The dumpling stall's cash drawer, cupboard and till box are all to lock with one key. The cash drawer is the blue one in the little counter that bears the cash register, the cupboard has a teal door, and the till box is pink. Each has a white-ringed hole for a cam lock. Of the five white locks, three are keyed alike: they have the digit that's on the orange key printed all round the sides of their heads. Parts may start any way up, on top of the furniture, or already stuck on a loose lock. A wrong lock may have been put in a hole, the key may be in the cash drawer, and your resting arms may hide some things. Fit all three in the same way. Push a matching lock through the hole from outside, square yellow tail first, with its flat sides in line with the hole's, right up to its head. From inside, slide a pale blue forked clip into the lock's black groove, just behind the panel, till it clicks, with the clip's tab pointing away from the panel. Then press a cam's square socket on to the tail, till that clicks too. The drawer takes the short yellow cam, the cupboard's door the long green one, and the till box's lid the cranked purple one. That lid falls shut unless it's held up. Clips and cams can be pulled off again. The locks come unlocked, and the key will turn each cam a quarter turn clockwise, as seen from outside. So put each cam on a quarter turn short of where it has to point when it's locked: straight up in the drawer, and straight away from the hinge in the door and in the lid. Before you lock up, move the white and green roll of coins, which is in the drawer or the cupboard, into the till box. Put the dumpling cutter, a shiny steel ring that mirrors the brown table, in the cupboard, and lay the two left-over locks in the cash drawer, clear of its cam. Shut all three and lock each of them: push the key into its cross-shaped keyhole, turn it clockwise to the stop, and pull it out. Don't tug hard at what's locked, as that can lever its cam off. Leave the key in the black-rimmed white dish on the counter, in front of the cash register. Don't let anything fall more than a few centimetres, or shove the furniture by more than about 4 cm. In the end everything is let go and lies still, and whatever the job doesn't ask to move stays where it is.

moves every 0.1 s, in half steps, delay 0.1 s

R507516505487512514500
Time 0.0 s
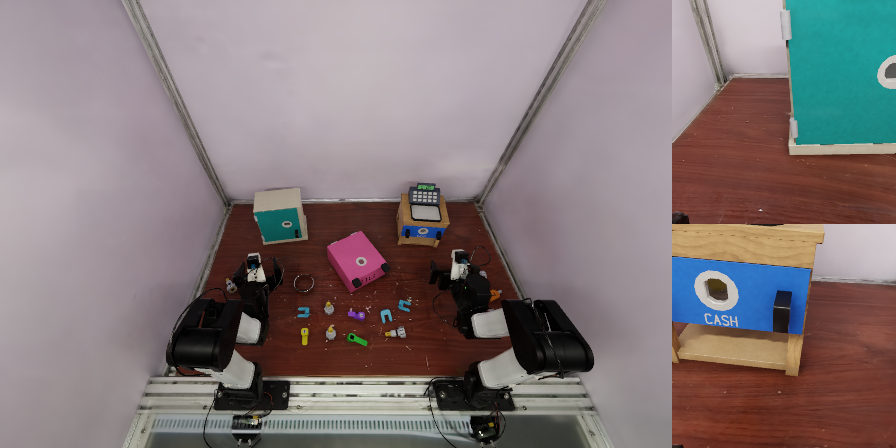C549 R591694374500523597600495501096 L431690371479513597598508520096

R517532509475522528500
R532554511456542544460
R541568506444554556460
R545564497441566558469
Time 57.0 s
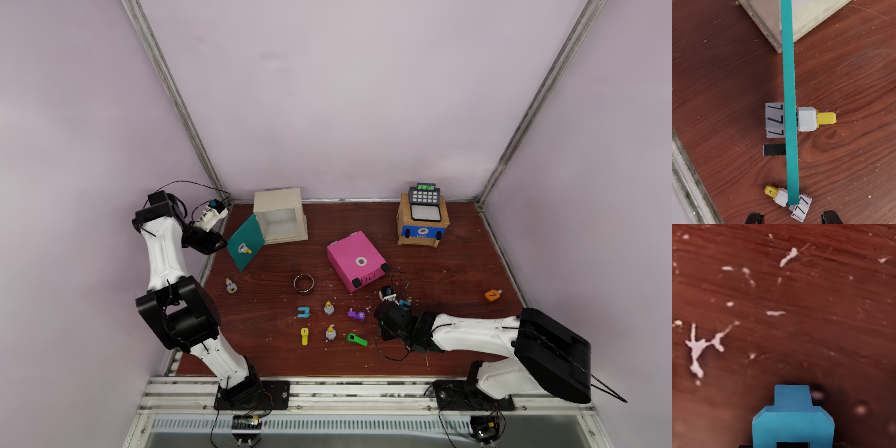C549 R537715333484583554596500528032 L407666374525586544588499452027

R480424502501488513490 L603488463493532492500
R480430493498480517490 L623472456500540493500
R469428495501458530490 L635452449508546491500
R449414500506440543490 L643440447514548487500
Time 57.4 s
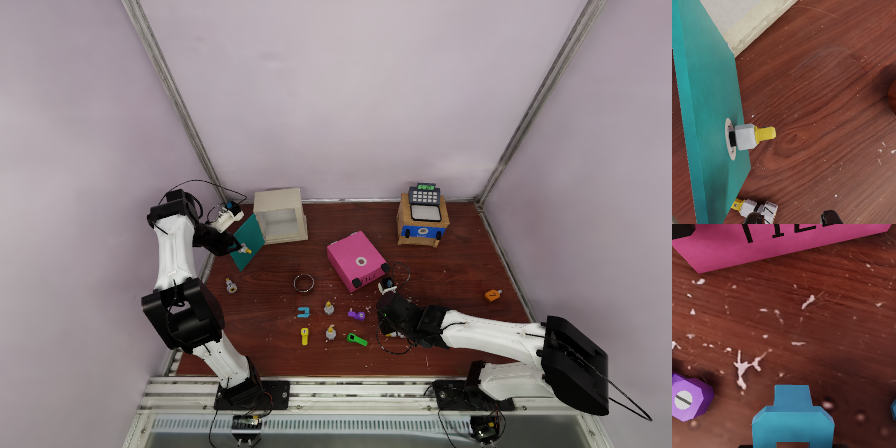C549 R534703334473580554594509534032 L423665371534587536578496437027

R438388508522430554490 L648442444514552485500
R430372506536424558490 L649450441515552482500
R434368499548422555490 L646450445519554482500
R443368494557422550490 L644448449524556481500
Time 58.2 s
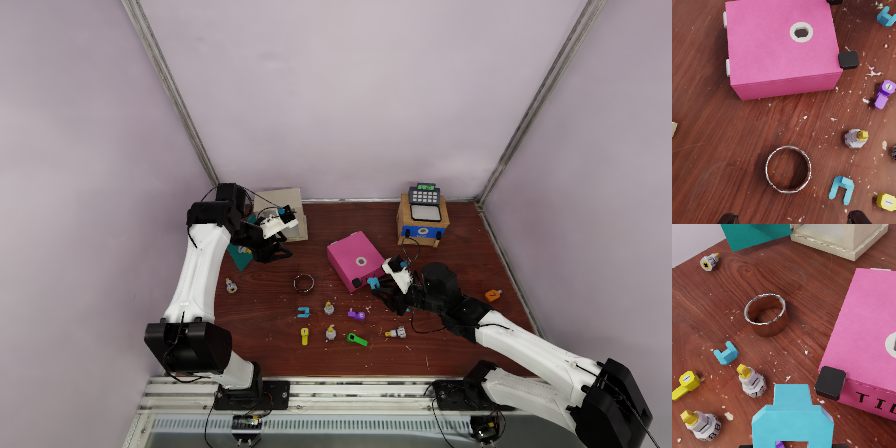C549 R525669340417536543551517584032 L469649357564573523531503405051

R490380467586444529490 L637446425528564468500
R498390464585450522490 L635444426531566466500
R503410466573462518490 L631450426530566464500
R504424467564470514490 L627456428528564465500
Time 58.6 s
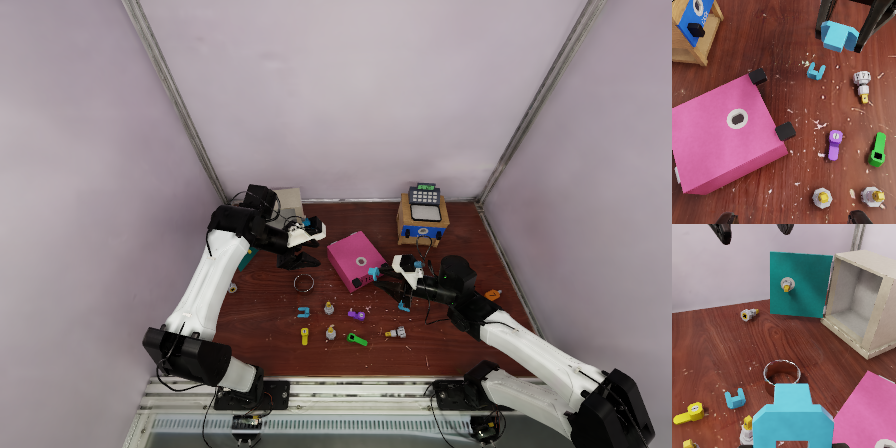C549 R525655339407514533532490594032 L491642346579562507499513401051

R504442475548478511490 L608468444527552471500
R505456481536486509490 L592478460524542477500
R503476489522490506490 L562492483516524484500
R499492494514492504490 L543500498510512489500
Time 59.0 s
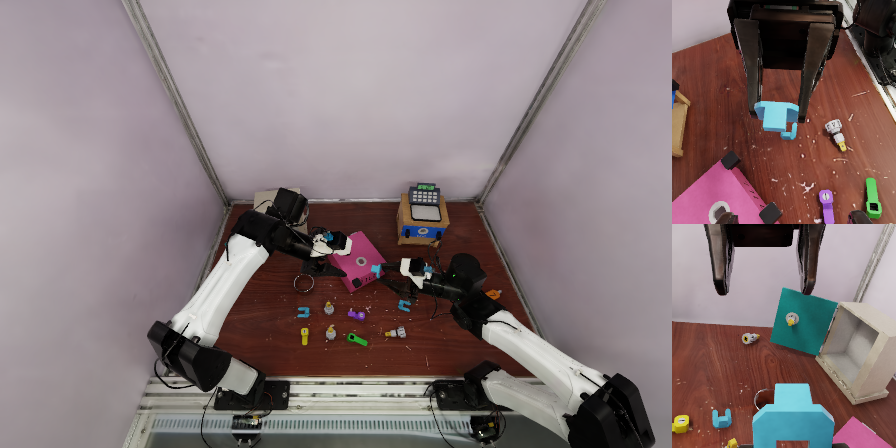C549 R525649337404506528526476594032 L507638338585553493477524406051

R497496495510494501490 L524504505505504493500
R497498495508496502490 L514506504
R499494494508496502490 L507504500
R500494493508496502490 L506504499
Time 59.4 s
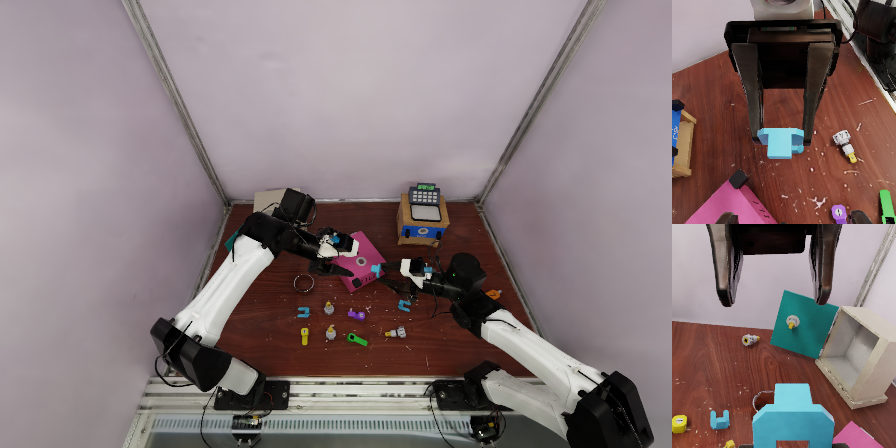C549 R525650338404506527525475594032 L509638339586551494477528407051

R500494493508496502490 L505504497
R500494493508496502490 L505504497
R499496494506496503490 L504504495
R500498496 L502500496
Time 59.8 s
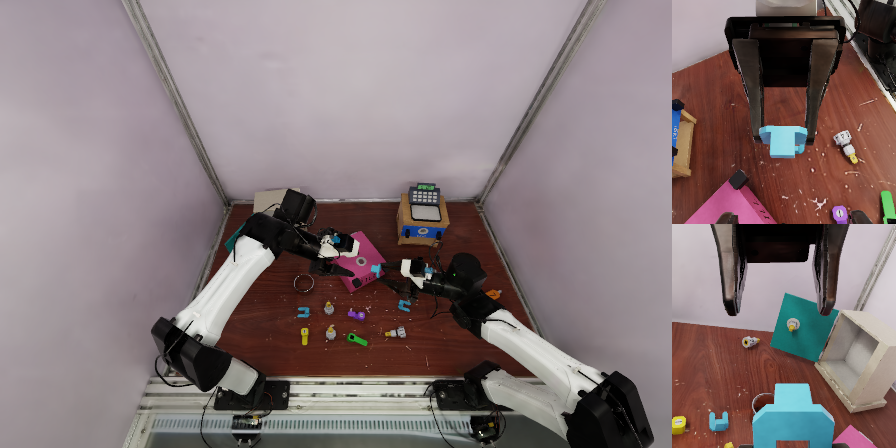C549 R525649337404504526524473593032 L509639339586551493477527407051

L502496496
R502504499 L500494496
L500496496
L499496498
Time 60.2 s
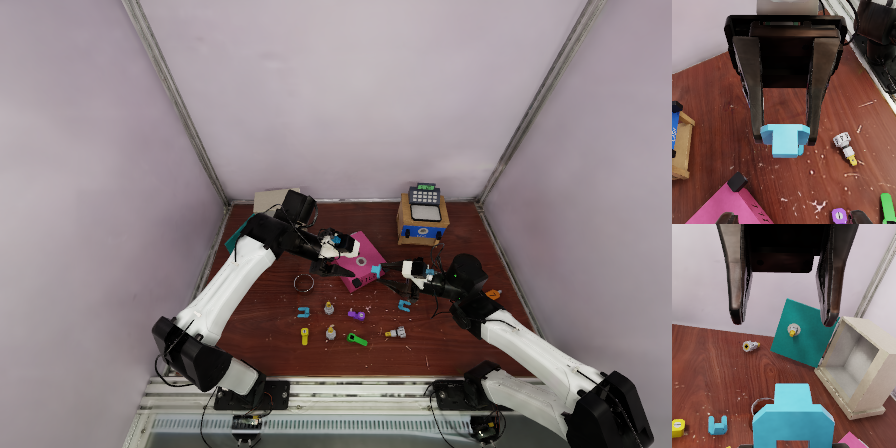C549 R525649337403503525523472593032 L510639339586551493476527407051

L499496498
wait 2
L514504504503498505500
L530508508503494510500
L527508510503494510500
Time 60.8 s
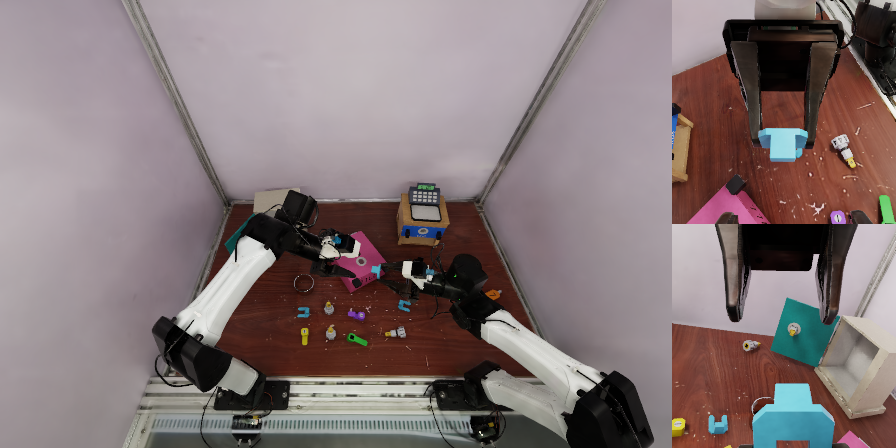C549 R525649337403503525523472593032 L512639337586551491475526407051

L527510519504492507500
L526512524505492504500
L523512524506494503500
L524518521505494504500
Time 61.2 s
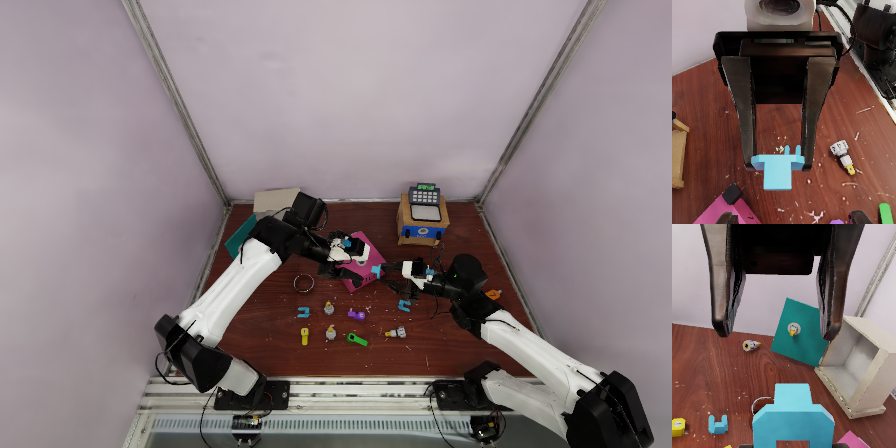C549 R525649337403503525523472593032 L516639336585552492475527407051

L521522520502494503500
L521528520500494504500
L516526519501494506500
L513526518501494506500
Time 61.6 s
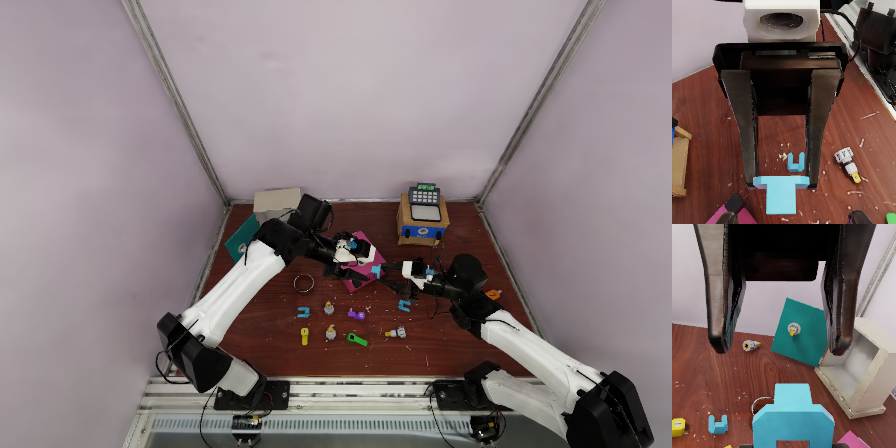C549 R525649337403503525523472593032 L518640336586551492475528407051

L512528516500496507500
L514532513500496507500
L513530514500496507500
L509526516500496507500
